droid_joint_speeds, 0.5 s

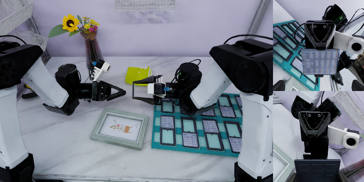R joints 24 114 40 73 -66 -45, 300 -1 144, 0 100 0, 72 0 70, 47. L joints -15 112 35 74 75 -43, 297 54 138, 0 -100 0, -69 0 72, 85. Camera -148 -32 558, 73 5 -68, 5 -100 -2

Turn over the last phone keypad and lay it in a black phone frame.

[0.00, 0.00, 0.01, 0.01, -0.01, 0.00, 0.54, -0.12, 0.00, 0.06, -0.04, -0.13, -0.01, 0.10]
